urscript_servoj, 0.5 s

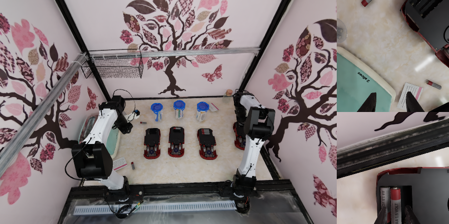R joints -12 126 104 -68 27 94, 396 -470 83, -12 -45 -89, -96 28 -1, 23. L joints 1 90 80 -71 1 46, 310 304 181, 18 0 -98, -70 -70 -13, 39. Camera -150 49 860, 65 0 -76, -3 -100 -3
servoj([-0.2135, 2.2074, 1.8098, -1.1945, 0.4786, 1.6439]) # right
rq_move(192) # right
servoj([0.0182, 1.5649, 1.4030, -1.2379, 0.0112, 0.7972]) # left
rq_move(146) # left

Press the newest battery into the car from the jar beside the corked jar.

servoj([-0.2167, 2.2120, 1.7910, -1.1559, 0.4790, 1.6313]) # right
rq_move(255) # right
rq_move(147) # left
